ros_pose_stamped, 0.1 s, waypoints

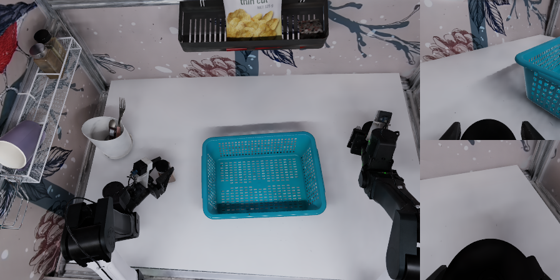R 497 -368 109, 84 -22 -50, -25 -97 0, 68. L 377 264 101, 81 -58 -11, -58 -81 1, 52. Camera -1 -2 1057, 44 12 -89, 6 -99 -10
right_pose: {position: {x: 0.4967, y: -0.3676, z: 0.1089}, orientation: {x: 0.858, y: -0.109, z: 0.497, w: 0.064}}
right_gripper: {position: 0.0676}
left_pose: {position: {x: 0.3773, y: 0.2641, z: 0.1012}, orientation: {x: 0.710, y: -0.224, z: 0.633, w: 0.209}}
left_gripper: {position: 0.0516}

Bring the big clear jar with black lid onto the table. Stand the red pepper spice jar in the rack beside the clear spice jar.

right_pose: {position: {x: 0.4957, y: -0.3671, z: 0.1088}, orientation: {x: 0.859, y: -0.110, z: 0.495, w: 0.066}}
right_gripper: {position: 0.0443}
left_pose: {position: {x: 0.3786, y: 0.2661, z: 0.1027}, orientation: {x: 0.711, y: -0.220, z: 0.638, w: 0.197}}
left_gripper: {position: 0.0293}
